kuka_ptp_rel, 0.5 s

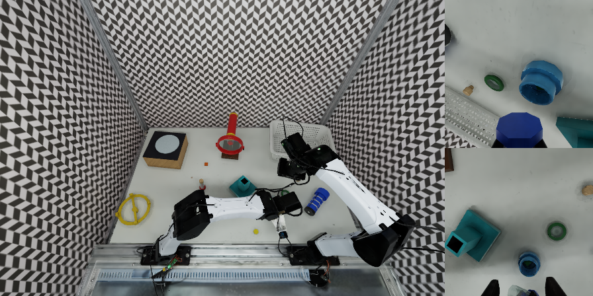R joints 26 78 81 -72 7 39, 274 -188 217, 35 5 -93, -21 -97 -13, 40. L joints -76 117 93 -39 -20 98, 177 -161 101, 42 -34 -84, -10 90 -42, 22. Camera -118 68 881, 62 0 -79, 0 -100 0

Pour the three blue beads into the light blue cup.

R: PTP_REL {A1 -3.83, A2 -1.73, A3 -1.15, A4 1.25, A5 -2.16, A6 0.35}
R: GRIP(41.3)
L: PTP_REL {A1 0.73, A2 2.70, A3 -5.02, A4 6.39, A5 3.56, A6 1.18}
L: GRIP(0.0)
